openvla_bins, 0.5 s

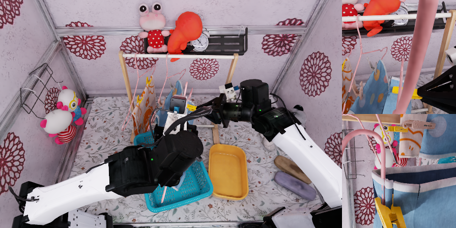R 102 -14 681, -82 -6 57, 42 63 66, 13. L 27 7 541, 20 -64 74, 98 15 -13, 4. Camera 886, -1 -64 -77

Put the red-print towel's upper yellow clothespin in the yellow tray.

128 128 129 128 129 128 110 129 128 127 127 133 128 0
